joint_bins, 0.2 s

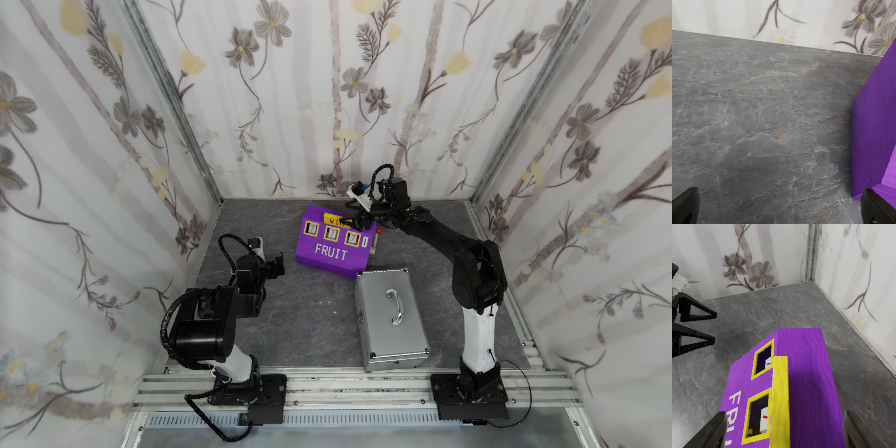R joints 23 119 99 -9 -45 -21, 476 29 223, 28 89 -37, 95 -31 -3, 71. L joints 1 91 22 45 4 -7, 389 301 93, 91 -6 -41, -1 -99 11, 97. Camera -127 73 901, 63 -1 -77, -1 -100 1

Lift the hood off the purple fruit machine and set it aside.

128 128 128 128 128 128 188 128 128 128 128 128 128 255
